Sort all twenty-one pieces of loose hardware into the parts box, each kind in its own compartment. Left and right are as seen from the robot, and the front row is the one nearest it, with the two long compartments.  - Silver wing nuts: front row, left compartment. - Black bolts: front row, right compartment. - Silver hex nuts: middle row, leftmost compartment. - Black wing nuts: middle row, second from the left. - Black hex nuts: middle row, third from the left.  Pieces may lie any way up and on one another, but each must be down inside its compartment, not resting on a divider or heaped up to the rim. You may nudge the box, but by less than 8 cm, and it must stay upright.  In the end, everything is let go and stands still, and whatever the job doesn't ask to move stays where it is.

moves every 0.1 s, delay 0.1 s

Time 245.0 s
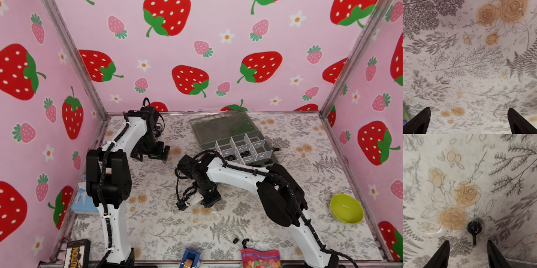C551 R501721345503600500448502586048 L446703380499600500599501489095

R491512505502501503500
R492505505502501503500
R494503504
R495503503
R496503502
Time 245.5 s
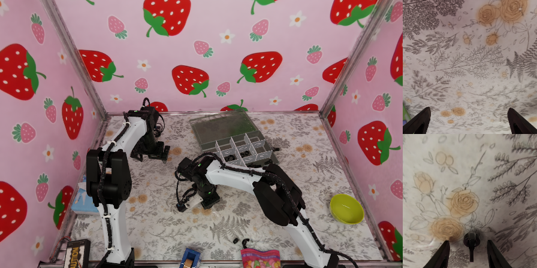C551 R500724345501600500448500586048 L446703380499600500599501489095

R496503502
R496503502
R498503501
R499502500
hold
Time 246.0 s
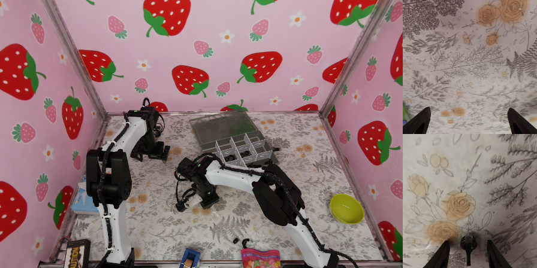C551 R499725346500600501448499586048 L446703380499600500599501489095

hold
hold
hold
R500499500500500500460
R500499500500500500460
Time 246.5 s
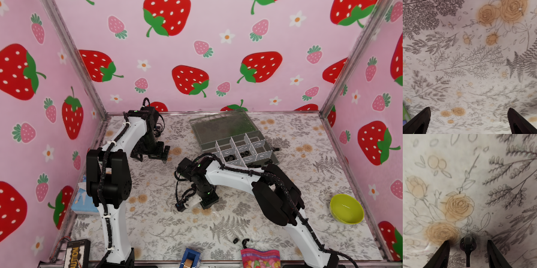C551 R499725346500600501449499586038 L446703380499600500599501489095

R500499500500500500473
R500499500500500500481
R500499500500500500481
R500499500500500500481
R500494500
R500489500
R501468501
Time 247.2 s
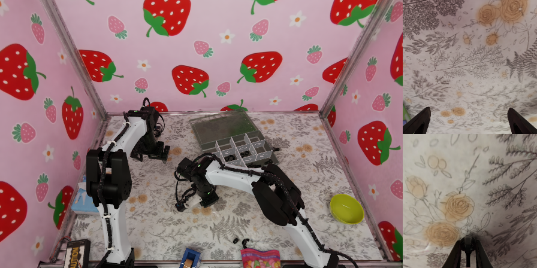C551 R499725346500600501449499586020 L446703380499600500599501489095

R501446503
R508432519502503504490
R519427533503505506490
R537442550503507507490
R548457566503509509490
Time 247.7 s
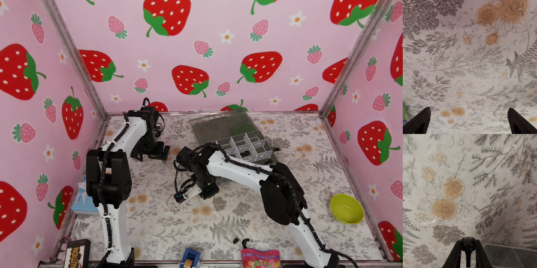C551 R500711351499600502452498588020 L446703380499600500599501489095

R551471574504509511490
R545477575505508514490
R537478574506506516490
R531481574507505517490
R521490561506502514490
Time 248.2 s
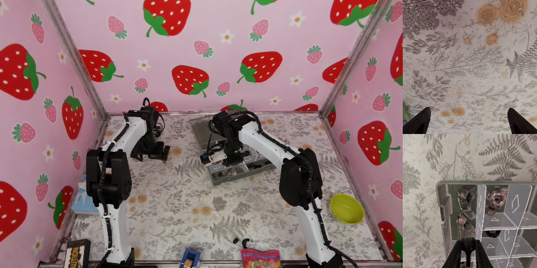C551 R522702381488599508470489595020 L446703380499600500599501489095

R514498545505500511490
R499514525503498507490
R487526513502496505490
R481534508502496504490
R481542503501496503490
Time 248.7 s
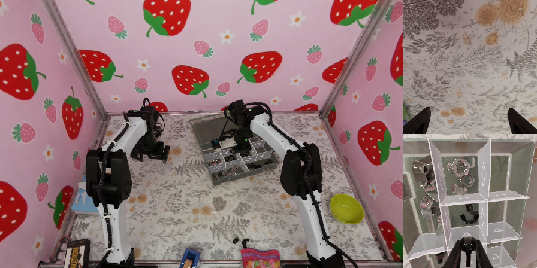C551 R529705394482598511475484596020 L446703380499600500599501489095

R488532502500497502490
R495519504500499501490
R498505507
R499499506502499502490
R499498506502499502490
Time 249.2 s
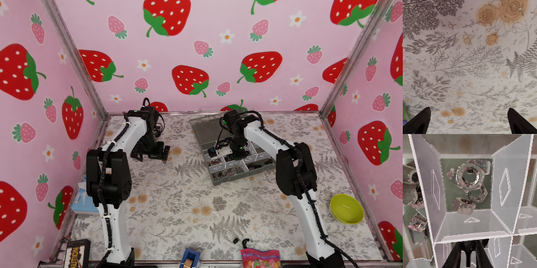C551 R526717393483598508473488595020 L446703380499600500599501489095

R499498506502499502490
R499498506502500502490
R499498505502500502490
R499498504
R499499503
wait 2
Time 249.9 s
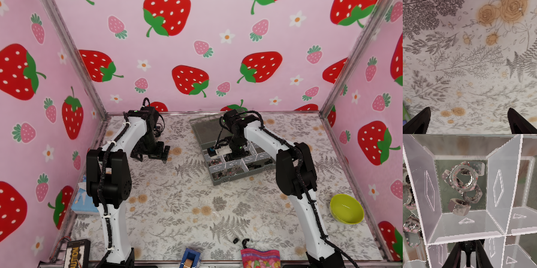C551 R525717394482598510472485595020 L446703380499600500599501489095

hold
hold
hold
hold
R500500499500500500514
R501499500500500500506
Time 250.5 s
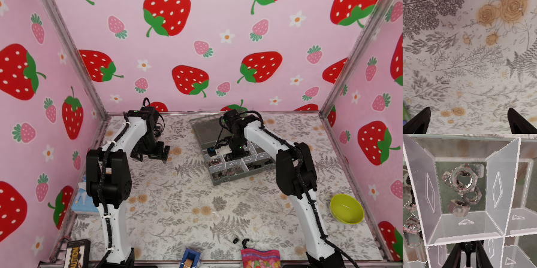C551 R525717394481598510472485595020 L446703380499600500599501489095

R500499500
R500499500
hold
hold
hold
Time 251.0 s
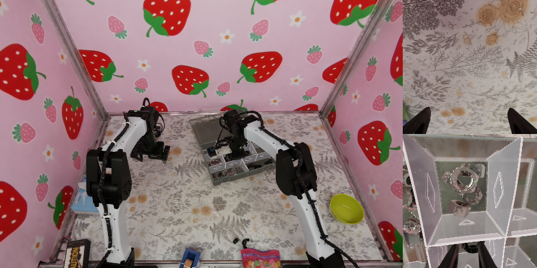C551 R525717394481598509472485595026 L446703380499600500599501489095

R501494499
R502489499
R506469497
R510449496
R511434496
R513426495503500501500
R509440479503498499500
R506460462501496497500
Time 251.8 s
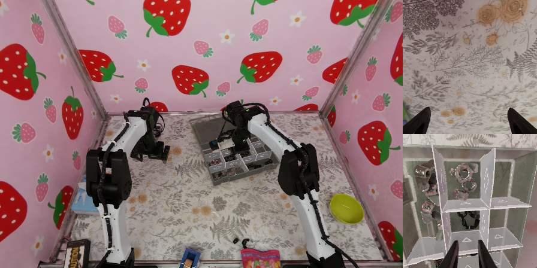C551 R527706394481598509472486595026 L446703380499600500599501489095

R503478438500492494500
R498488425501490491500
R493490420504487490500
R490488424507488491500
R493489428508489491500
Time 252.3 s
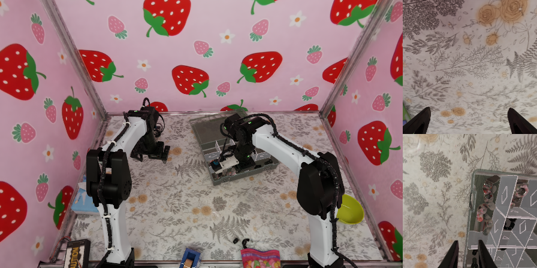C551 R528699368488599503461492592026 L446703380499600500599501489095

R496492428507491491500
R498502427505492490500
R499510427505493490500
R501524428504493490500
R501534430504494491500
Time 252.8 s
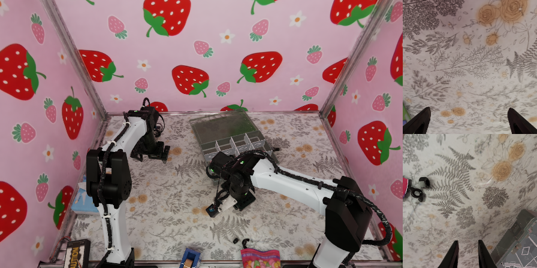C551 R525700330499600504440497580026 L446703380499600500599501489095

R501536445504496493500
R499534460505498495500
R497521483506502499500
R497513497505504500500
R498506505505504500500
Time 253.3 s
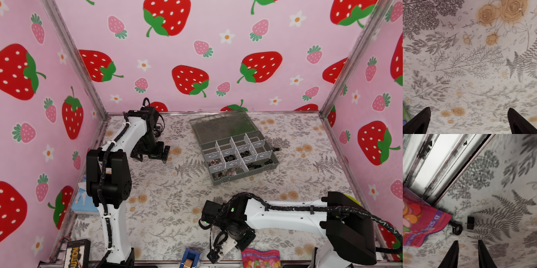C551 R526712308508600504432503573026 L446703380499600500599501489095

R500504505504503499500
R503504504503502498500
R505504504503501497500
R505503503503501497500
R505503503502501497500
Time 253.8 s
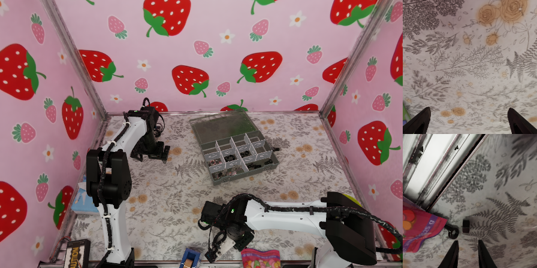C551 R524713309505600505434499575026 L446703380499600500599501489095

R504503503502501497500
R504502502
R503502500
R502500500
hold
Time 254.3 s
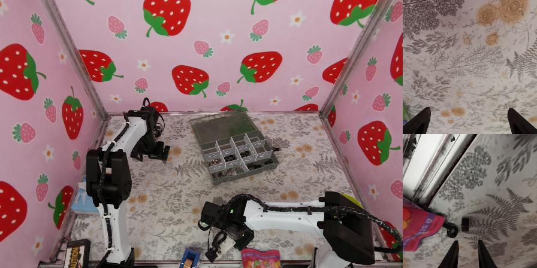C551 R525714310507599508434499575026 L446703380499600500599501489095

hold
hold
R501504498500504500506
R501509496500508501506
R502522497500509501507
R500533498500508502500
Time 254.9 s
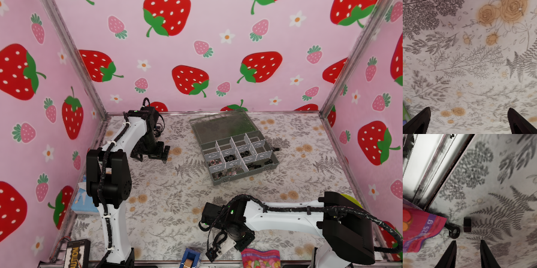C551 R526716309509599508438500578032 L446703380499600500599501489095

R497529500501505502500
R492520502501503504500
R488508504502502506500
R489503503501501505500
R493501502501501504500
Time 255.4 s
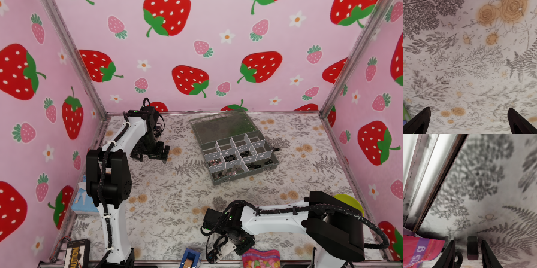C551 R528724309510599507442500582034 L446703380499600500599501489095

R495501501
R495501501
R495500501
R496500500
R497499500
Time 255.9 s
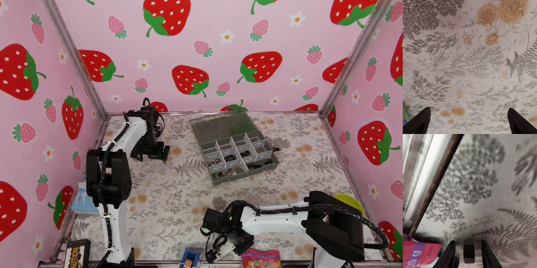C551 R527725309509599508443499582034 L446703380499600500599501489095

hold
hold
hold
R500499499499499500466
R500499499499500500466
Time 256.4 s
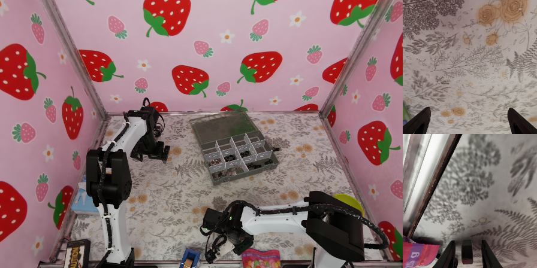C551 R526725309508599508443498582034 L446703380499600500599501489095

R500499499499499500487
R500499499499499500490
R500499499500499500490
R500499500500500500490
R500494500
R499489500
R500467506
R498445514501501502490
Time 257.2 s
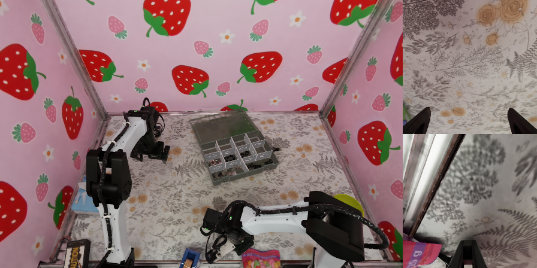C551 R527724309509599507443500582012 L446703380499600500599501489095

R501431538502503504490
R511429557503505504490
R524452572503507501490
R530472575502505500490
R529488577502503500490
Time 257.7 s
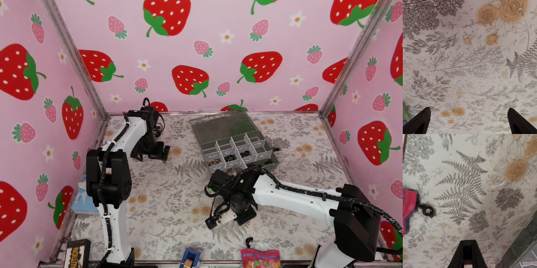C551 R528702329502599510453492588012 L446703380499600500599501489095

R525497581502502501490
R519499585503502503490
R516497588504502506490
R514495590505502508490
R514494590506503509490
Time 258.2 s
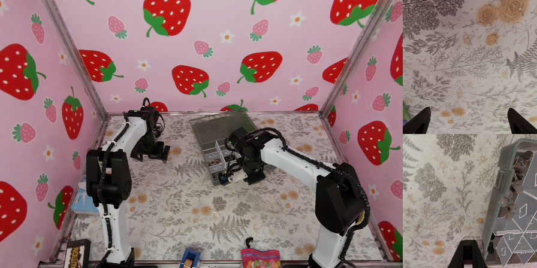C551 R539700359502599511462490592012 L446703380499600500599501489096

R514495585505503508490
R515497580504503507490
R510500561504501505490
R506503544503500504490
R500521522
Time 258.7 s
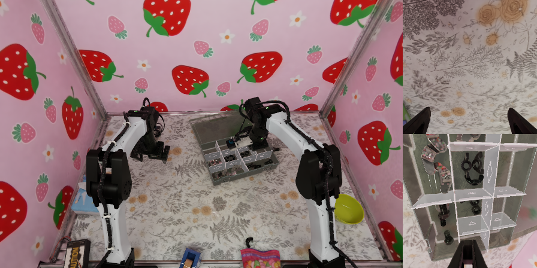C551 R546699396493598520473479594012 L446703380499600500599501489096

R496535515
R495546510500499500490
R495551510
R496539508500499499490
R497525505500499498490
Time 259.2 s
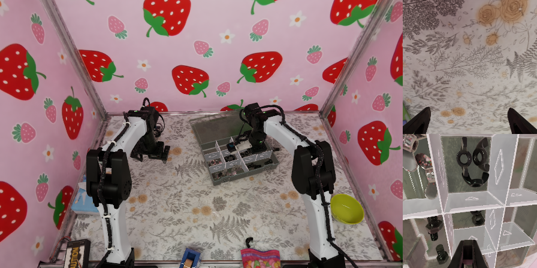C551 R547712398493598516472483595012 L446703380499600500599501489096

R497511505
R497505504
R498505504
R498505504
R498505504
R498505504
R499505503
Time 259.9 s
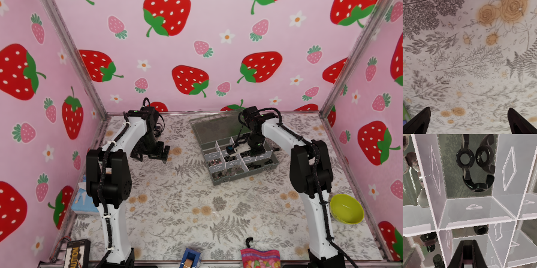C551 R547716398494599516472483595012 L446703380499600500599501489096

R500505502
R501503502
hold
hold
hold
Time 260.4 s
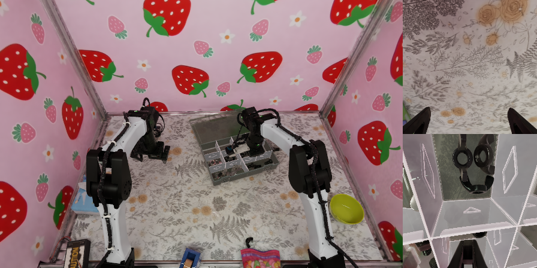C551 R546717399495598517471482594012 L446703380499600500599501489096

hold
hold
R500499500500500500514
R500499500500500500506
hold
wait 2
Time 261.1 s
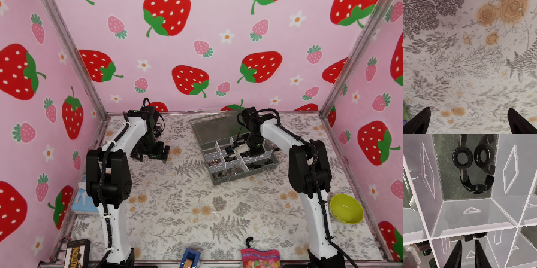C551 R546717399495598517471483594018 L446703380499600500599501489096

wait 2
R500494499
R500488498
R502468496
R503448493
R512439495502501502500
R522437495502502502500
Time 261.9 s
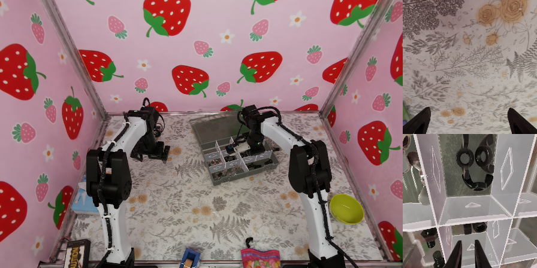C551 R547714399495599515471484594018 L446703380499600500599501489096

R546453500502505504500
R566471509501508506500
R580496516501511507513
R581514519501510508513
R561525517501507507519
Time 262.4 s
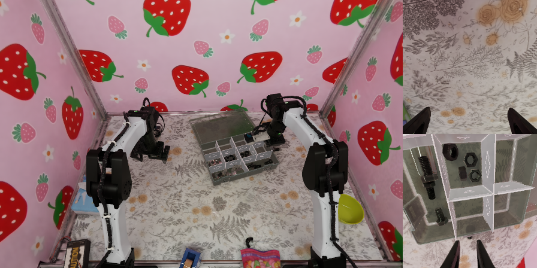C551 R565703402494598517480482596023 L446703380499600500599501489096

R542531518501504507513
R520529513501501506507
R503521508500499505500
R496507505501498505500
R496501503502499504500
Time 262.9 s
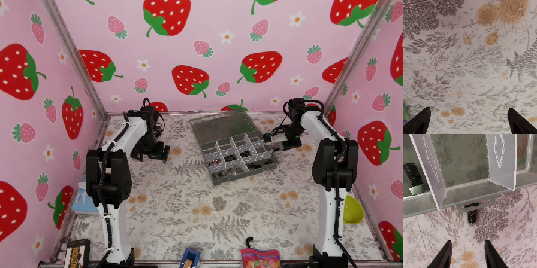C551 R585713407492598517489482598042 L446703380499600500599501489096

R497500502501499504500
R497500501501500503500
R497500500500500503500
R497500499500500503500
R498500499
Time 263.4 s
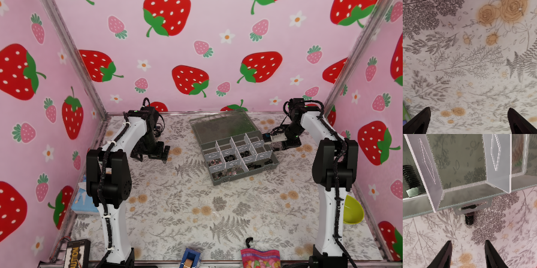C551 R584713408490598518489480597042 L446703380499600500599501489096

R499501499
R499501498
hold
hold
R500498501
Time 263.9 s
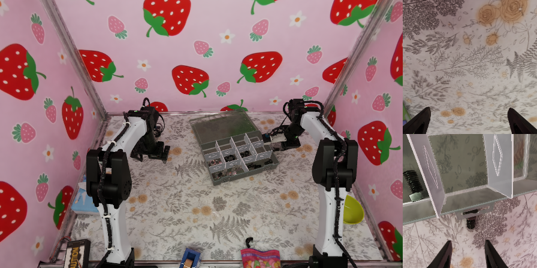C551 R583714408488598518489481598042 L446703380499600500599501489096

R500497501
R501497501
R500503503
R500508505
R498520507
R497533508
R497534506
R499529503
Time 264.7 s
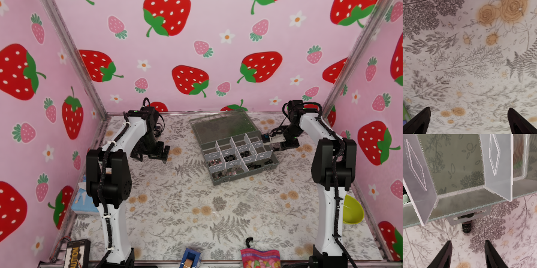C551 R583718410488597519489480597042 L446703380499600500599501489096

R499516502
R499507502
R499505501
R499505499
R499505499
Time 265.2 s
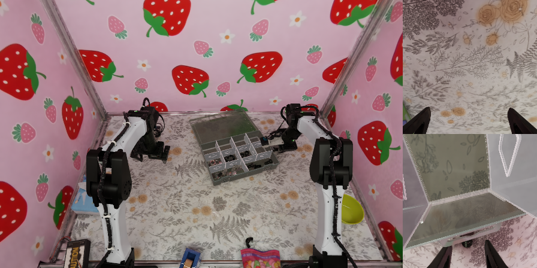C551 R583722411488597519489479597042 L446703380499600500599501489096

R499505498
R499505498
R499505498
R499503499
hold
hold
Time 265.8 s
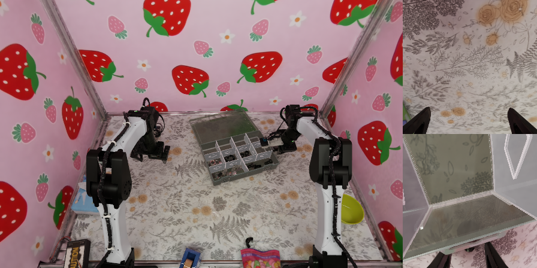C551 R583724410488598518489481597042 L446703380499600500599501489096

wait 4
R501499501
R501499501
R501499501
hold
R501499501500500500460
R501499501500500500460
R501499501500500500481
